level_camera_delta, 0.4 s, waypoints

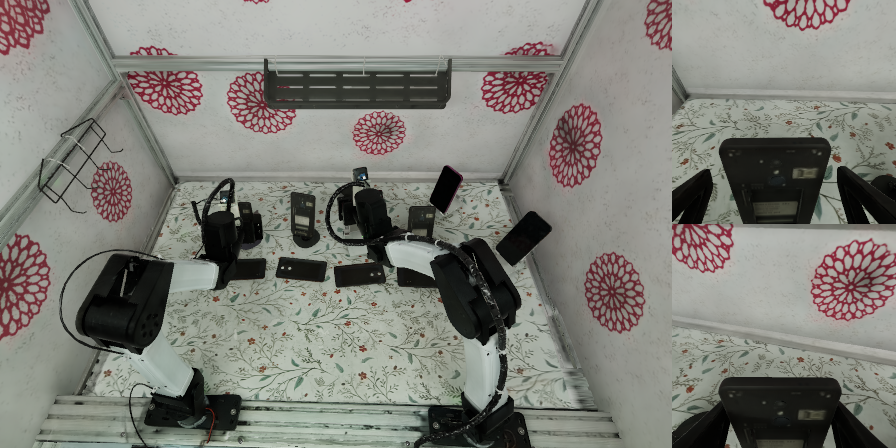R 36 687 655, -20 28 94, 98 0 21, 70. L -281 725 622, -7 31 95, 100 5 6, 93. Camera 867, -2 78 63, 100 2 0

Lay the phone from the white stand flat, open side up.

R515506420474534528459 L535510403476521516501
